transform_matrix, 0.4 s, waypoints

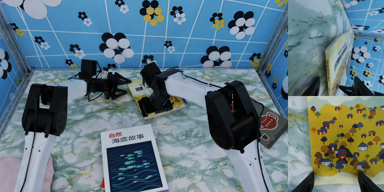R 458 -30 27, 28 15 -95, 35 -94 -4, 72. L 591 79 35, 31 -87 -39, 15 -35 92, 58. Camera -101 12 716, 68 -1 -73, -1 -100 0
right matrix: 0.894 0.350 0.279 0.458 0.321 -0.936 0.145 -0.030 0.312 -0.040 -0.949 0.027; gripper: 0.072
left matrix: 0.937 0.152 0.313 0.591 0.347 -0.354 -0.868 0.079 -0.021 0.923 -0.385 0.035; gripper: 0.058

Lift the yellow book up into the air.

right matrix: 0.923 0.331 0.197 0.442 0.311 -0.942 0.125 -0.038 0.227 -0.054 -0.972 0.003; gripper: 0.067
left matrix: 0.936 0.174 0.305 0.595 0.349 -0.358 -0.866 0.061 -0.042 0.917 -0.396 0.032; gripper: 0.059
